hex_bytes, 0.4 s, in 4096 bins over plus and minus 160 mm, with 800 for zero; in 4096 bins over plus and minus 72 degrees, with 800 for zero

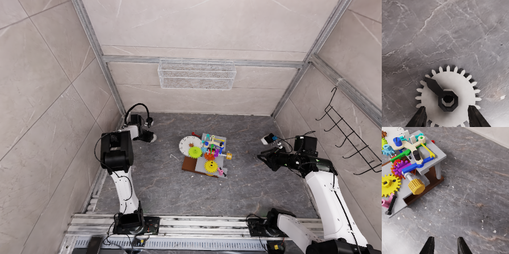R 350 625 372, -45 68 58, 79 -1 61, 26. L -252 815 612, 16 86 48, 94 1 -33, 46. Camera 849, 2 76 65, 100 -3 0

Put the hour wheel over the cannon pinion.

800800800800800800B7B7BE8048697FB7E07FD815
